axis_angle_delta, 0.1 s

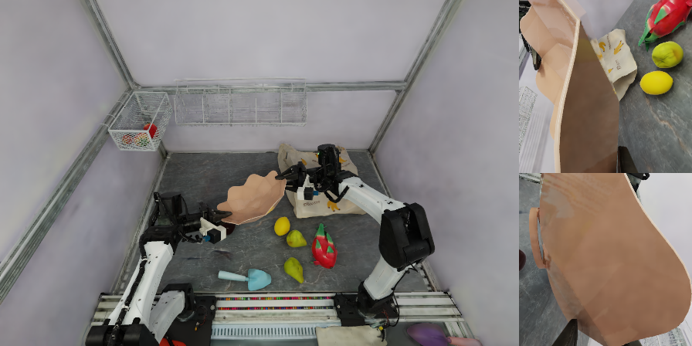R 337 -20 276, -13 99 -10, 37 14 92, 32. L 231 157 232, 34 -89 -29, -56 6 -83, 11. Camera -121 49 882, 64 0 -77, -1 -100 -1

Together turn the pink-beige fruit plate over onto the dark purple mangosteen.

right position: -0.3 1.0 -2.1; rotation: -0.24 0.97 0.00 18.1; gripper: 3.0
left position: 0.4 1.5 1.2; rotation: -0.61 0.73 0.31 13.2; gripper: 0.8
